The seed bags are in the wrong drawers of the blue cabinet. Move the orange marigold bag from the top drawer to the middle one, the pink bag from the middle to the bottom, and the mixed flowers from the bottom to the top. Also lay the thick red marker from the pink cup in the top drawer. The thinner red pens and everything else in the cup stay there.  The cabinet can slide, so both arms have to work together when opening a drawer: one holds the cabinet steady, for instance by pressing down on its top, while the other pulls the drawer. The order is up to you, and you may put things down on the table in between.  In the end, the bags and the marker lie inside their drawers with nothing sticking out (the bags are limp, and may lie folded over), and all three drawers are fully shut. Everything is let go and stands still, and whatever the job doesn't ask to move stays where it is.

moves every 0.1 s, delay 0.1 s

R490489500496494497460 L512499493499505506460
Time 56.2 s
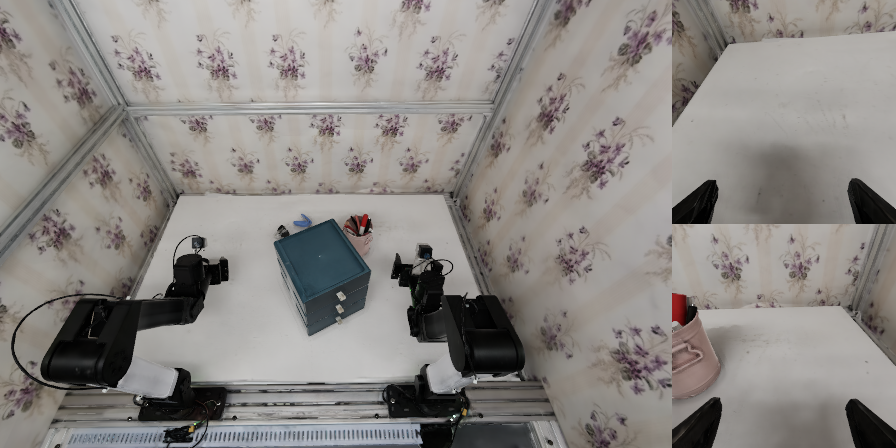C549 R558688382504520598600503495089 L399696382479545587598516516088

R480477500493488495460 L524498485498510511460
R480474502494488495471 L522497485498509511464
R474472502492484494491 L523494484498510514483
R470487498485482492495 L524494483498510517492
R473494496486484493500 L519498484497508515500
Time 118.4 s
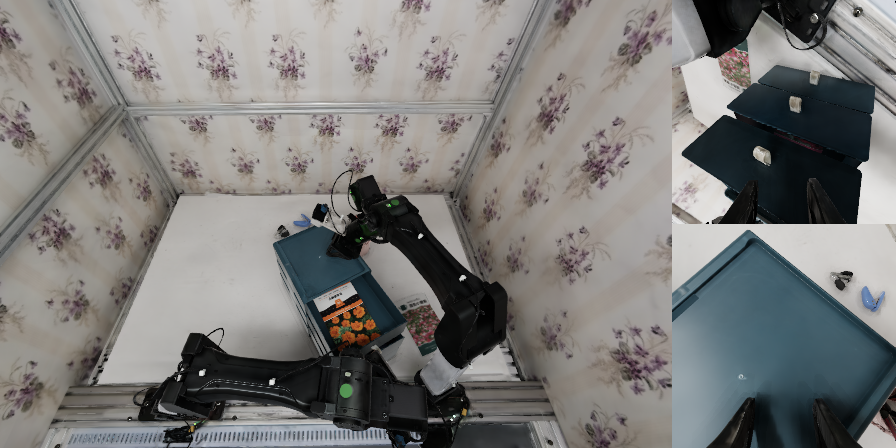C549 R496659368443579520533500595040 L517663295523584549421546460031

R503507499497501497500 L499489504501499497500
R503507498497501497500 L500495503
R503507498497501497500 L501501502
R503507499497501497500 L501503502
R504507499497501497500 L501504502
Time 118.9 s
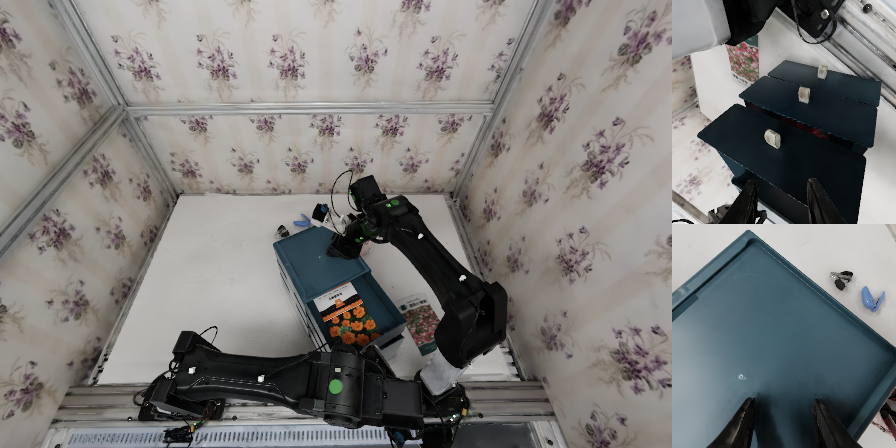C549 R496659368443579520533500595040 L517659296526582550423549460031

R504507499497501497500 L501504501
R503507498497501497500 L501504501
R503507498497501497500 L501504500
R503507498497501497500 L501504500
R504507499497501497500 L501503500
R503507499497501497500 L501503500
R503507498497501497500 L501503499
R503507498497501497500 L501504499
R503507498497501497500 L501504499
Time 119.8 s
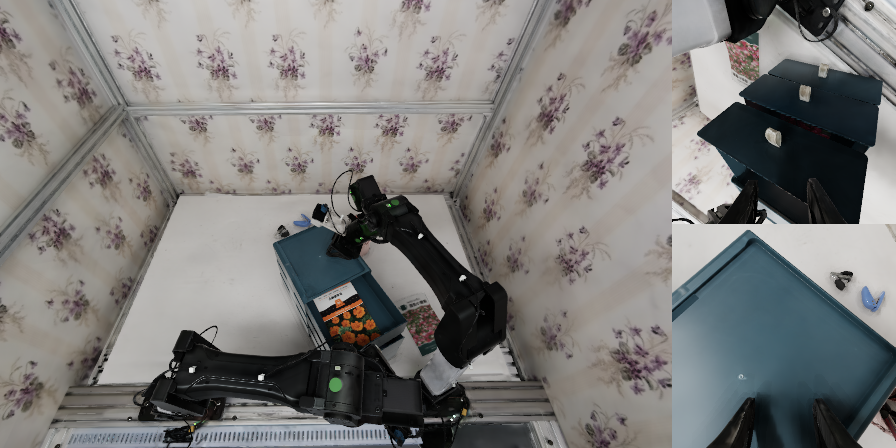C549 R496659368443579520533500594040 L517659297526582551423549459031

R503507499497501497500 L501503499
R504507499497501497500
R504507499497501497500
R503507498497501497500
R503507498497501497500
R503494498497501497500 L499487501494503497505
R503481498497501497500 L499476503488506495505
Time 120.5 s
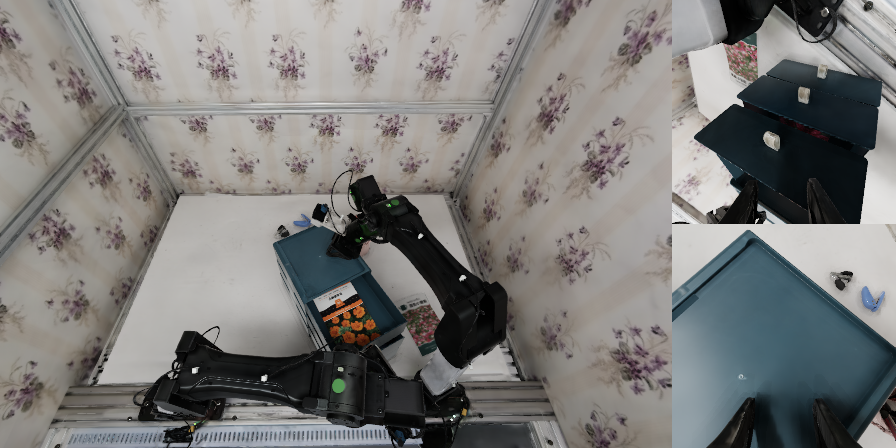C549 R496659367443580520533500594040 L517659297525583550423548459033

R505467499498502497500 L498472510485508494500
R503454502500502499500 L497471516485509494500
R500457504503502502500 L495479509489509496500
R511469499501506501500 L496480505490509496500
R525484493497511498500 L496481504490510495500
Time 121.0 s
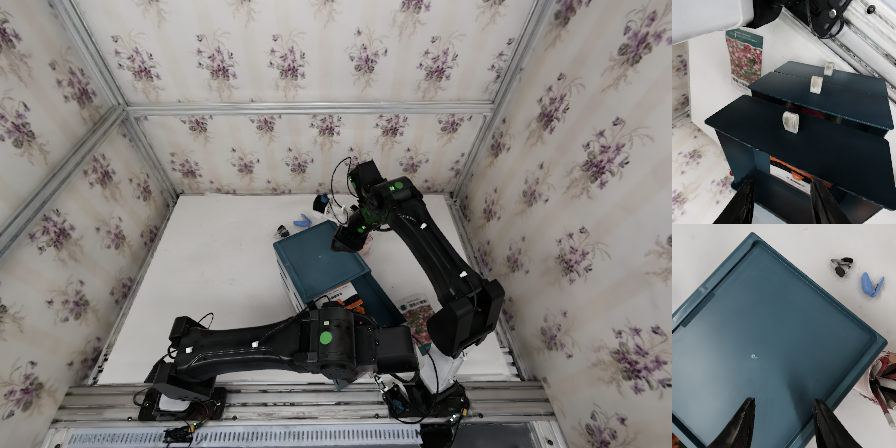C549 R500651365450585516535504594040 L517655304529588538423545454036

R527486495498512498500 L497481503491509495500
R531484493500513498500 L496483506492507495500
R533483490502512499500 L496483505494507494500
R537485488502513499500 L496485504494507494500
R525485494504510501500 L497485501495506494500
